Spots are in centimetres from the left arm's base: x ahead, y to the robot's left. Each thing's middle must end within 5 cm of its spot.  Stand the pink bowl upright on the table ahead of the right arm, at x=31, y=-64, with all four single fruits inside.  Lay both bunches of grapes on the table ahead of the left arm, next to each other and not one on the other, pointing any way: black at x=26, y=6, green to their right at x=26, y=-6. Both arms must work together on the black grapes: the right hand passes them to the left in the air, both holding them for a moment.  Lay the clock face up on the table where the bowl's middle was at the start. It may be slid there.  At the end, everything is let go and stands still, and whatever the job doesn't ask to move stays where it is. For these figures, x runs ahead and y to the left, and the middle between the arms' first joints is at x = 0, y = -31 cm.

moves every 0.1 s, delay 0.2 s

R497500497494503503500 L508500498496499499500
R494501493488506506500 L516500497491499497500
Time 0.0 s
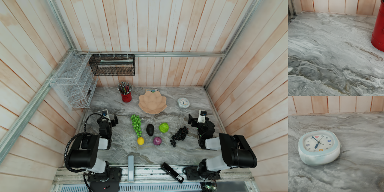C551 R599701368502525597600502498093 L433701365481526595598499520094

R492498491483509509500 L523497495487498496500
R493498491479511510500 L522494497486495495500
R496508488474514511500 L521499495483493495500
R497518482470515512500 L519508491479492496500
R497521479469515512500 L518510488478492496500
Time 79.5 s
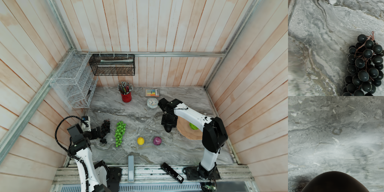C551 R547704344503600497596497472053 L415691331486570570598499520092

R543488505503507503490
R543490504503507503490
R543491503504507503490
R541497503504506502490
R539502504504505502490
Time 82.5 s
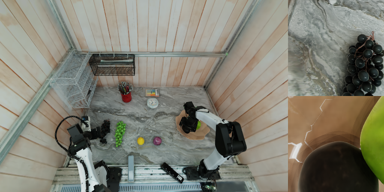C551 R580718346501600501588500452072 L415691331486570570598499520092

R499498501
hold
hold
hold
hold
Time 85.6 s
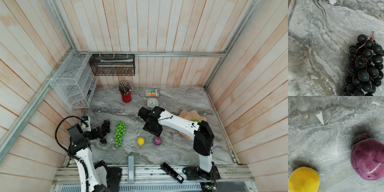C551 R512700329498600501589502454072 L415691331486570570598499520092

R484501489499503497500
R479500490500503498500
R484501491
R490502491499502497500
R493501493499502497500
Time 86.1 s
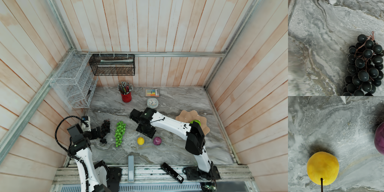C551 R502700326498600501588502453072 L415691331486570570598499520092

R491502493
R492502492
R492502491
R493502493
R493502493
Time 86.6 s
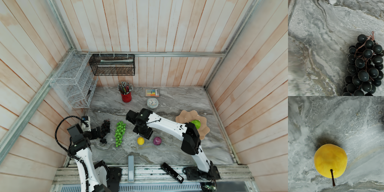C551 R499700325499600500588501452072 L415691331486570570598499520092

R494503493
R496503494
R499503494
R501503495
R501502495
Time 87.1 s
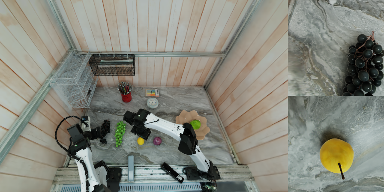C551 R496700324499600500588501452072 L415691331486570570598499520092

R500503496
R500503496
R500502496
R500502498
hold
hold
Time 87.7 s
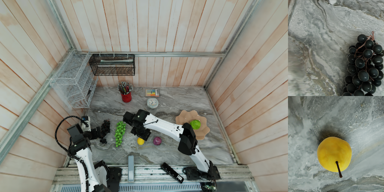C551 R496700323500600500587500452072 L415691331486570570598499520092

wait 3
R499511501
R498522502
R497534502
R496541502
R495530503
R494527504
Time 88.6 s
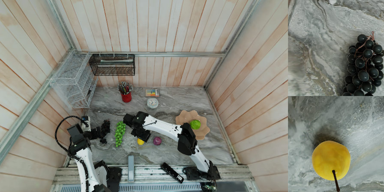C551 R497708322503600498587497451072 L415691331486570570598499520092

R494524504502500503500
R496525503
R497520503
R497517503
R498515503
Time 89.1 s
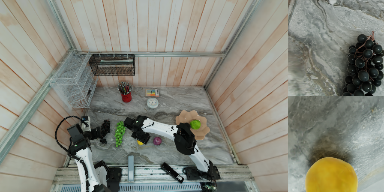C551 R496717322502600499587498451072 L415691331486570570598499520092

R499515502
R500515502
R500515502
R501515501
R501515501
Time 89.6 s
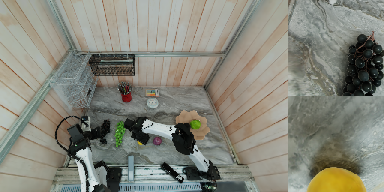C551 R495721323501600499587499451072 L415691331486570570598499520092

R501512501
R502509501
R502507501
R502506501
R502505501
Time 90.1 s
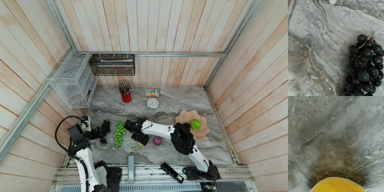C551 R495723323500600499587499451072 L415691331486570570598499520092

R502504501500499500460
R502504501500499499460
R502502501500499500460
R502502501500500500460
R501502501500500500460
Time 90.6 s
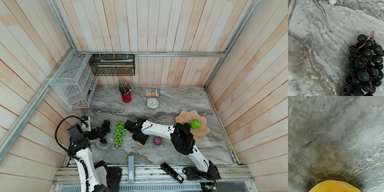C551 R495724323500600500587500451050 L415691331486570570598499520092

R501502500500499500460
R501502500
R501502500
R501502500
R501502500
R501502500
R501502500
R501502500
R501502500
R501489500
R501476500
R503463501
R504450502501498500490
R510445505501496501490
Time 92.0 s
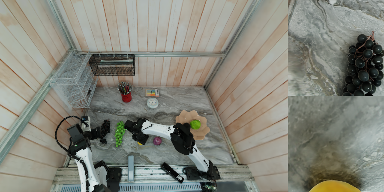C551 R495722322501600499587498452050 L415691331486570570598499520092

R518443507501494501490
R529447511501491501490
R535450517501489502490
R539459519501487502490
R543470517501485501490
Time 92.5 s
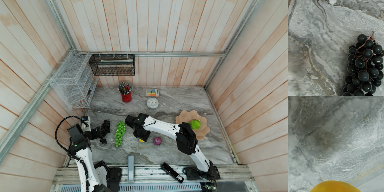C551 R500709326502600499590498457050 L415691331486570570598499520092

R543480516501483501490
R542483517501482502490
R538483520502481504490
R536482522503481505490
R534483521503481505490
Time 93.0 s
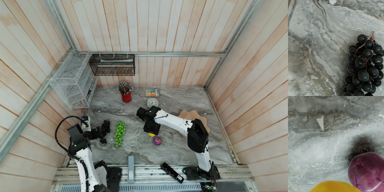C551 R518706333505600497596495472050 L415691331486570570598499520092

R534483521503481505490
R535484521503481504490
R536485521503481504490
R536485520503481504490
R536485520503481504490
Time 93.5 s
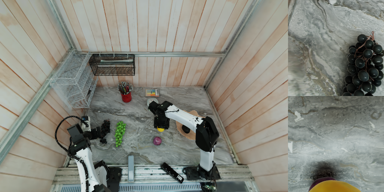C551 R534705341504600497599496490050 L415691331486570570598499520092

R535485520504481504490
R535485520504480504490
R536486520504480504490
R536486520504480503490
R536486520503480503490
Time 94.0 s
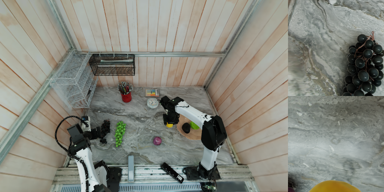C551 R550704349503600497600498509050 L415691331486570570598499520092

R536486520503480503490
R536486520504480503490
R536486520504480503490
R535488521504480503490
R534490522504481503490
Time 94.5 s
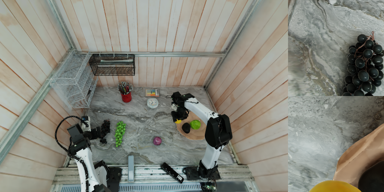C551 R566705357502600496596499527050 L415691331486570570598499520092

R532497523504481503490
R530505524504482503490
R518506518503486502490
R511512515503489502490
R506514511503491502490
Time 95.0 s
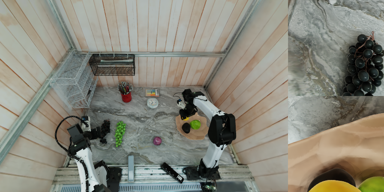C551 R580707363501600498590500544050 L415691331486570570598499520092

R506518509502492502490
R505514507501495502490
R503511507502497502490
R501509506502498502490
R500509504502498502490
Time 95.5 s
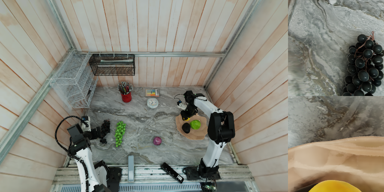C551 R583713365501600499586499551050 L415691331486570570598499520092

R500509504
R500508504
R500507504
R500507503
R500507503
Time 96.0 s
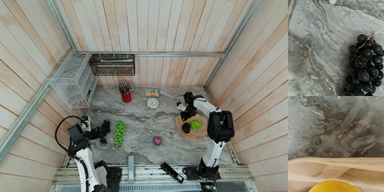C551 R583717366501600500585499552050 L415691331486570570598499520092

R500504503
R500501503
R500499503
R500499503
R500499502501500502518
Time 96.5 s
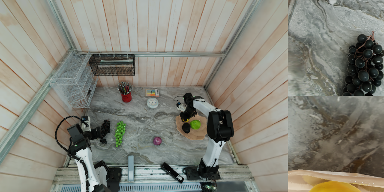C551 R583719366501600500585499552050 L415691331486570570598499520092

R499499501500500502517
R498499500500500501515
R498499500
R498499500
R498499500
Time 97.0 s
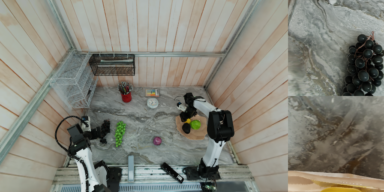C551 R584719367501600501585499552065 L415691331486570570598499520092

R498499500
hold
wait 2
R499486500
R500473500
R499461500
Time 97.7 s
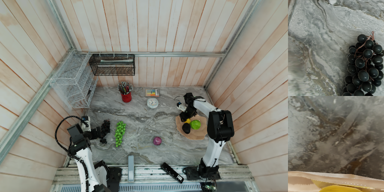C551 R583719366500600500585500552065 L415691331486570570598499520092

R498453498
R494450492
R491448487
R482451480501500500517
R476456475501500500517
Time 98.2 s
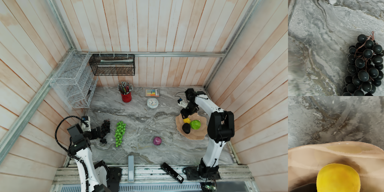C551 R583706368500600500586500552065 L415691331486570570598499520092

R470467471500501500509
R469474470
R467482471
R467487470502503500500
R468492468501503500500
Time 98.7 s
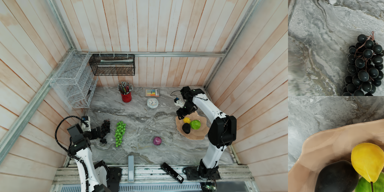C551 R571696359501600499584500554082 L415691331486570570598499520092

R468494469501504500500
R468494471502504501500
R468494472502504501500
R468494473503504501500
R468494474503505501500
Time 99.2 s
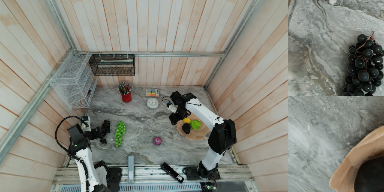C551 R557695347501600498583500555082 L415691331486570570598499520092

R468496474503505501500
R468497474503505501500
R468499475503505501500
R468500476503505502500
R479499484503505502500
